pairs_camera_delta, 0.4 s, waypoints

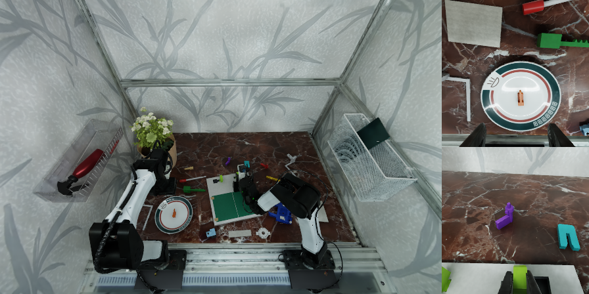R 94 153 986, -23 -47 85, 97 -16 17, 12. L -240 201 810, 0 54 84, 100 -1 0, 59. Camera 902, -1 -64 -77

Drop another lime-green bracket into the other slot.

R: position x=-16 y=+1 z=-4 rotation rx=+0.2 ry=+0.0 rz=-0.5 grip=-12 | L: position x=+0 y=+0 z=+0 rotation rx=-0.1 ry=+0.4 rz=+0.7 grip=+1
